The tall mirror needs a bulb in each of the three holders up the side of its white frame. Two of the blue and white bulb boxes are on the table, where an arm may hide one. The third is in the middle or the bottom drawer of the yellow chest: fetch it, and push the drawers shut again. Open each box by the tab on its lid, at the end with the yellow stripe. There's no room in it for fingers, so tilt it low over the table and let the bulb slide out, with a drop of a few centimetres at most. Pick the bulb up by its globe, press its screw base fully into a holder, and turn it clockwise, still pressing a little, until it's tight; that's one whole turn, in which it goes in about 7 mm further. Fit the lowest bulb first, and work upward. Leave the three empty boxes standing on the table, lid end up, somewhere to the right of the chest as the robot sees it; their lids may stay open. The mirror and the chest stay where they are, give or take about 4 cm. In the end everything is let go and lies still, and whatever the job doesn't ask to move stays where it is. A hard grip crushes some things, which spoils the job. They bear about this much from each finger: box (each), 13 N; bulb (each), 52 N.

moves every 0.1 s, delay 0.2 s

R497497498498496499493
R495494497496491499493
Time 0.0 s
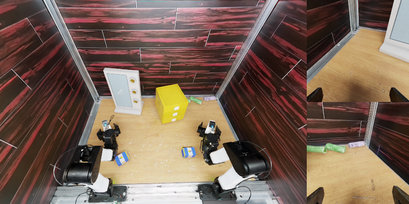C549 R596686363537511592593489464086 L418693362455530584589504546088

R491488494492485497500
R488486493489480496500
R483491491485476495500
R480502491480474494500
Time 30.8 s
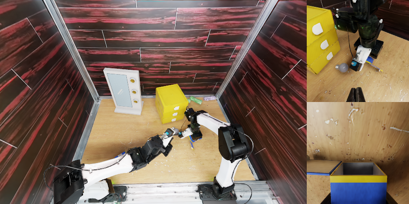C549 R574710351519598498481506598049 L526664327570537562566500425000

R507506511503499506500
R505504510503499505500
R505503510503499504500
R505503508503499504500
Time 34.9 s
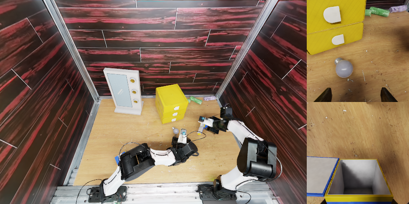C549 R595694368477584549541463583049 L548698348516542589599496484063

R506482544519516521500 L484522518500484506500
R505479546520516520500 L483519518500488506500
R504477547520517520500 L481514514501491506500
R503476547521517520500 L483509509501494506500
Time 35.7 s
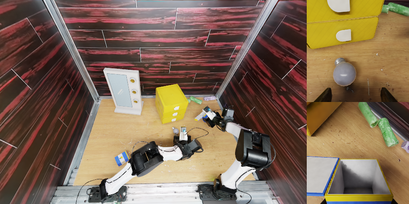C549 R599696390473558577580470552049 L548705355502544590600496499063

R493477541522519518500 L491504500501497504500
R495477538522521518500 L493505500501498503500
R496479534522522518500 L495505500
R496478532523523517500 L497504499
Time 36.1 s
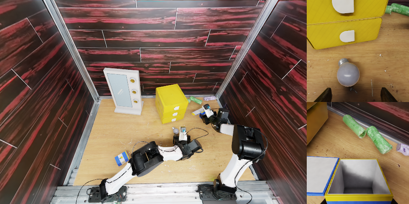C549 R595699398476547585590478538049 L546705355499543590600499501063

R497480527523524517500 L499503499
R498481524523525517500 L499502499
R502482518522524516500 L499502499
R505483515521523515500 L499502499
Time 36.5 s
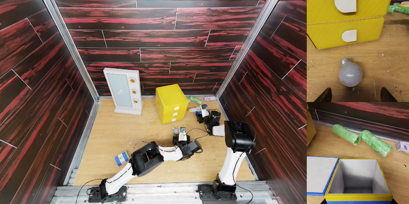C549 R591705404488535593598490516049 L546706355498543590600500502063

R508484511519518511500 L499502499
R509488508515513507500
R508488506512509504500
R507492505509507503500
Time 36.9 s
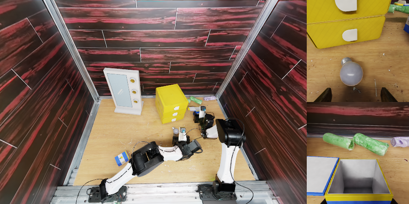C549 R591707406498524597600498503049 L545706355498543590600500502063

R505496504507506502500
R504499504505505501500
R504500504504505501500
R504503502503505501500
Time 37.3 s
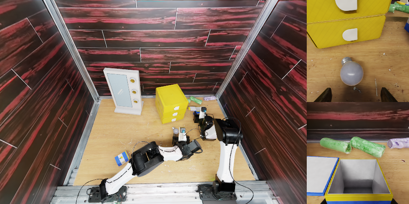C549 R592707406499519598600499501049 L545706355498543590600500502063

R503505500502505501500
R503507499501504501500
R503509497500504501500
R503509497499504501500
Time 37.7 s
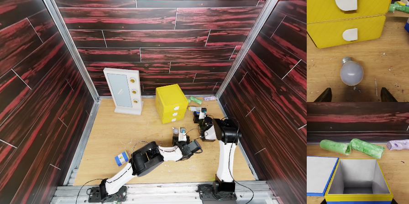C549 R592707406499515599600499501049 L545706355498543590600500502063

R503509498498504501500
R503509498498504501500
R503508498497504501500
R503508498497504501500
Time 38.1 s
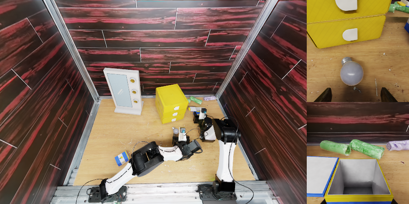C549 R592707406499514599600499501049 L545706355498543590600500502063

R503508498497504501500
R503508498497504501500
R503508498497503501500
R503508498498502501500
R503508498498502500500
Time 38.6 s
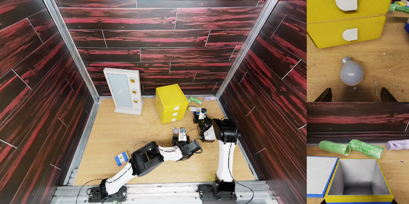C549 R592707406501515599600499499049 L545706355498543590600500502063

R503507499
R503507499
R502506499
R502505499
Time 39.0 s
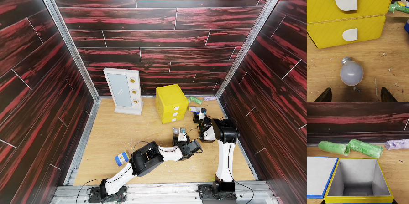C549 R592708406502514599600499498049 L545706355498543590600500502063

R501505499
R501505499
R500504499
R500504499
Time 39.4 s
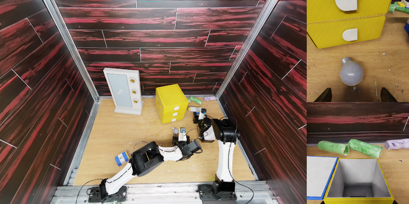C549 R592708406503514599600499497049 L545706355498543590600500502063

R500504499
R500504499
R500503500
R500503500
R500503500
R499503500
R499503500
R500503500
R500503500
R500503500
R499503500498499501520
R499502500499500501520
R498490502504499501512
R497482504506498500500
R498479499506498500500 L498503504
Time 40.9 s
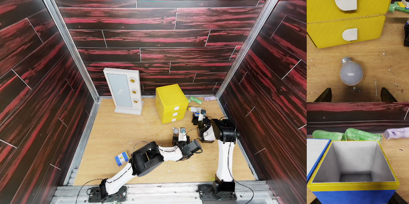C549 R593713405504522598600499496068 L545706355498543590600500502063

R497477495506498500500 L497506507500501500500
R496474488506498500500 L495511512500502500500
R496470484506498500500 L493514518500503501500
R496466484507498500500 L495514521500503501500
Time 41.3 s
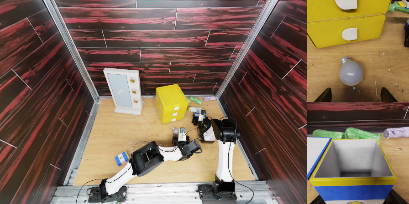C549 R593714401504523597600499496068 L544708356499543590600499501063

R496463487509498500500 L498513520500503501500
R496460492511498500500 L501513516500503501500
R497458499512498500500 L503513509500503502500
R497456502513498500500 L503513508500502502500
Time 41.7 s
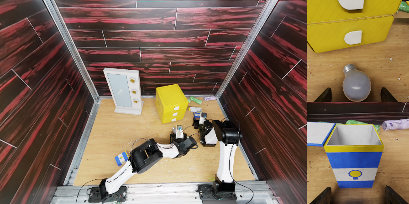C549 R593715395504529596600499496068 L543710362501543590600498500063

R497454503514498500500 L502512508
R496452502515498500500 L502511510
R496450502515498500500 L502509512
R497447503516498500500 L503507513
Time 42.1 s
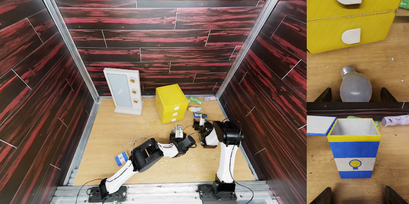C549 R593715392504531595600499496068 L542713364501543590600500499063

R497446505517498500500 L504504512
R497446509518498500500 L505503509
R497446511519498500500 L505502506
R497446512519498500500 L505502504
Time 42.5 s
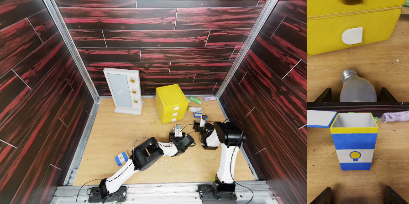C549 R593716389504533594600499496068 L542714366501543590600500499063

R497446513519498500500 L504502504
R496445513519498500500 L504503504
R497445513519498499500 L503502503
R497448512518498499500 L501502502
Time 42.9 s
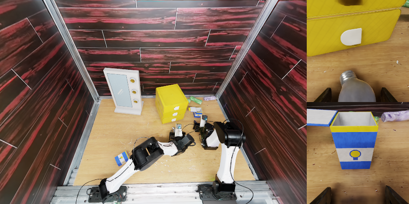C549 R593714390504532595600499496068 L543714366501543590600500499063

R498459510516498500500
R498472507512498500500
R498482505508499500500
R499487504506499500500
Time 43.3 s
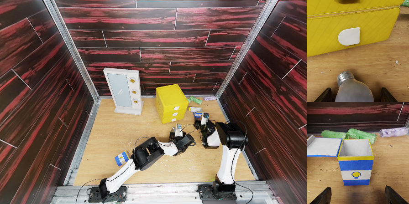C549 R592705392503522597600500497068 L543714367501543590600500499063

R500491503504500500500
R500495503
R500499502
hold
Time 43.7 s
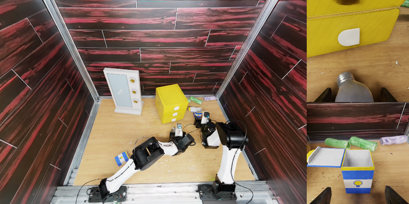C549 R592702393503517599600500497068 L543714367501543590600500499063

R501503500
R500504499
R500504499
R501504499
R501504499
R501504499
R500504499
R500503499
R500504499 L500500500500500500471
R500504499 L500500500500500500471
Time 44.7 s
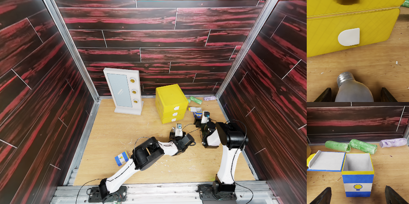C549 R592701393503516599600500497068 L543714367501543590600500499057

R500503499 L500500500500500500484
R500503499 L500500500500500500494
R500503499 L500500500500500500494
R500503499 L500500500500500500494
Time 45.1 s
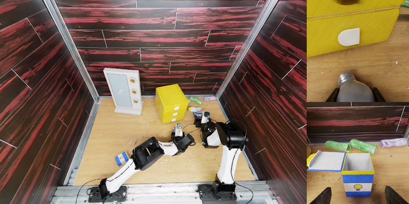C549 R592701393503516599600500497068 L543714367501543590600500499041

L500493500499501500504
L500486500
L501474502495507500500
L501461504490513500500
L499451506489519499500
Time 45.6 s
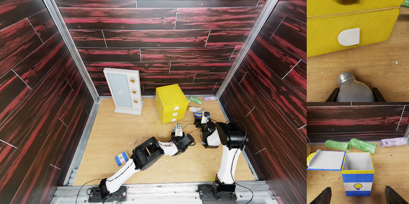C549 R592701393503517599600500497068 L543714367503545589600501496041

L497445506491522497500
L497461500495525498500
L499482494498528499500
L504504486502529499500
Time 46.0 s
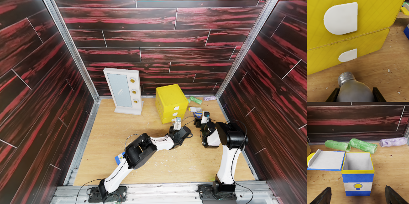C549 R592702393503517599600500497068 L541701371520552583598497479041

L509512483505529498500
L513499487507522495500
L517489492509519493500
L518487495511517492500
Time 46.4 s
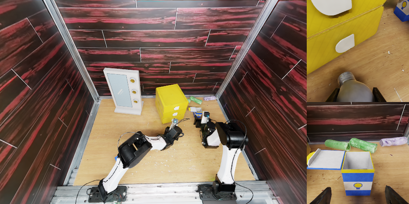C549 R592702393503517598600500497068 L539711366534556575591499459041

L513494494510516494500
L509500494508513496500
L507504496506510497500
L505504496505508498500
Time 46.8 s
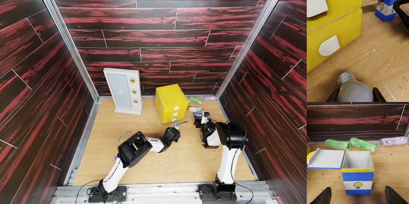C549 R592702393503517598600500497068 L543711365548548573584499446041

L504504497504507498500
L502504497503507498500
L502506497503506498500
L501506496503506499500
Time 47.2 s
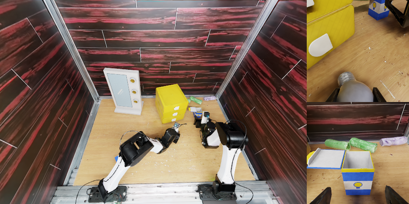C549 R592702393503517598600500497068 L544713365552546572581499441041

L501504496502504499500
L501501496502503499500
L500501496501503499500
L499500497
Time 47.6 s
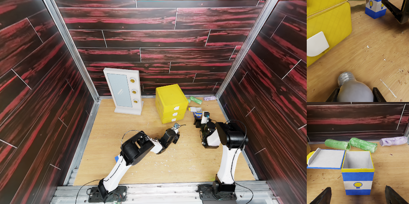C549 R592702393503517598600500497068 L544714365555545571579500439041

L499501496
L499501497
L499500497
L500500498
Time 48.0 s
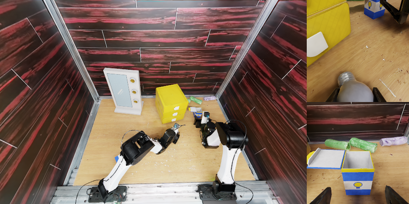C549 R592702393503517598600500497068 L544714365556543570578500438041

hold
hold
hold
L499500499500500501536
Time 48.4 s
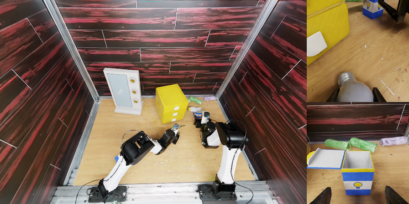C549 R592702393503517598600500497068 L544714364557543570578500437041

L499500499500500501536
L499500500500500500522
L500498500
L496495495
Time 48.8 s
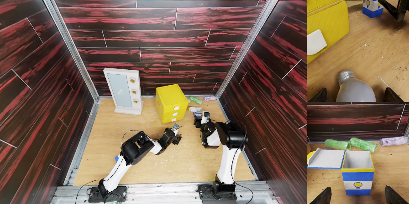C549 R592702393503517598600500497068 L544715364557544570578500437076

L492492490
L486484483
L484477478501499499500
L487464483504493499500
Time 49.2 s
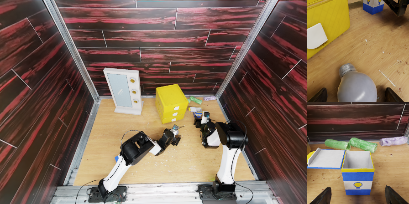C549 R592702393503517598600500497068 L541716361556545569578500437076

L494451490507488499500
L503451494509483498500
L504460495509478498500
L503480496508474497500
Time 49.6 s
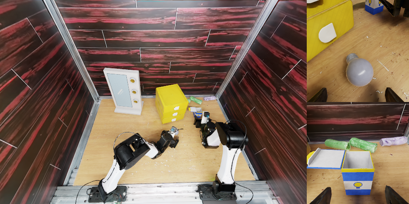C549 R592702393503517598600500497068 L538706355550543575582504443076

L502491498508473495500
L499497501506478495500
L495505503505481495500
L494502504504484494500
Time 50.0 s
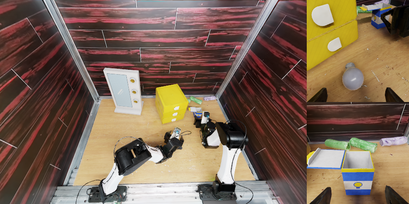C549 R592702393503517598600500497068 L540705353536537586591507459076

L498499503505486492500
L502498501505488491500
L503499500505489491500
L503499500505490492500
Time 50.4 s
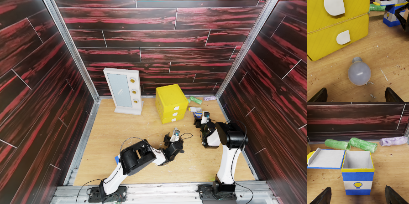C549 R592702393503517598600500497068 L538707353528535590595506468076

L503496500504492493500
L503493501504494494500
L504491501503496494500
L504492501503497495500
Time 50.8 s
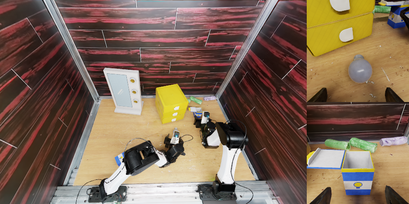C549 R592702393503517598600500497068 L538709353524531592596504474076

L505494501502497496500
L504495500502497496500
L504496500501498497500
L502499499
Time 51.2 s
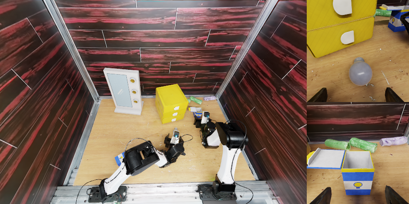C549 R592702393503517598600500497068 L539707353523530593597502475076

hold
hold
hold
hold
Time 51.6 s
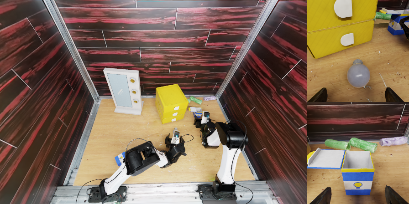C549 R592702393503517598600500497068 L539707353523529593597500476076

hold
L502502504500499500500
L504504508
L506508513500498501500
L505511518500497501500
L502510514499497502500
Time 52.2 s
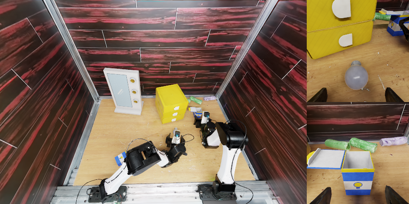C549 R592702393503517598600500497068 L542707354523528593597499477076

L499510515499498502500
L496510516499498503500
L497510517499498503500
L496509513499499503500
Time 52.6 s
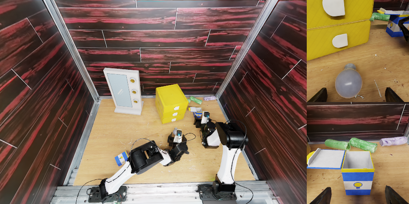C549 R592702393503517598600500497068 L544709358522527594598498478076

L497508510499500503500
L498508509498500503500
L499508511499501503500
L498509512498501503500
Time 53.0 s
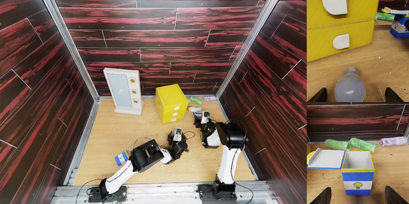C549 R592702393503517598600500497068 L544711361520527594598498480076

L498510512498501503500
L499508509498501503500
L499507506499502503500
L499506503498502503500
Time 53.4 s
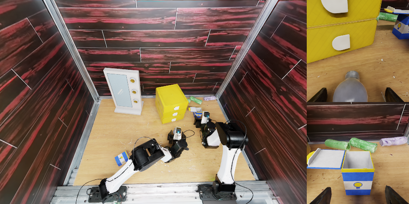C549 R592702393503517598600500497068 L544712364519527595598497481076

L498506503498502503500
L498506503498502503500
L498506503499502503500
L498505503499501503500
L498504501499501503500
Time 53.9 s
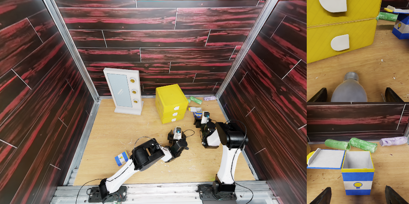C549 R592702393503517598600500497068 L544712364520527594598498480076

L499503500
hold
hold
hold
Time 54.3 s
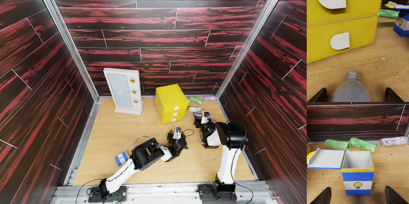C549 R592702393503517598600500497068 L544714364520529594598500479076

hold
L499499500500500500460
L499499500500500500460
L499499500500500500477
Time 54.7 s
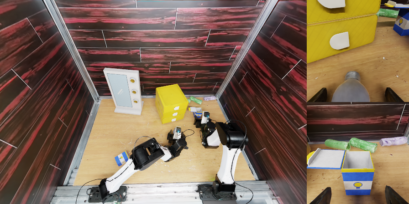C549 R592702393503517598600500497068 L544714364520529594598500479058

L500499500500500500494
L500499500500500500494
L500499500500500500494
L500491500500500500504
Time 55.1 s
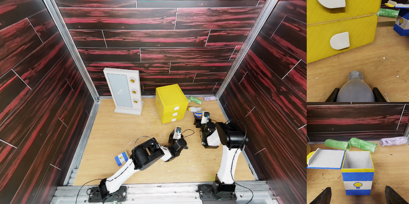C549 R592702393503517598600500497068 L544714365520529594598500479042

L500483500
L490471499503500502500
L481460498505501503500
L469458498507501504500
L464459500508501502500
L462463501509502502500
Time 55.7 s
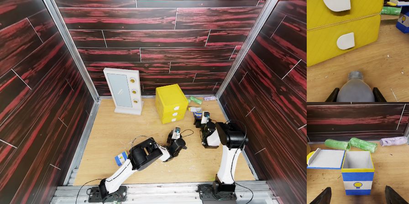C549 R592702393503517598600500497068 L536709363518530594597509479042

L476470501507502500500
L477470503507503499500
L476469504508503499500
L466469503508503500500
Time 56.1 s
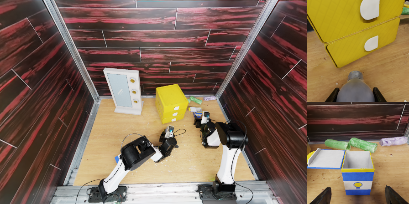C549 R592702393503517598600500497068 L526707363517528594596515478042

L474471504507502499500
L475469506507502499500
L474469508508503499500
L467470508508503500500
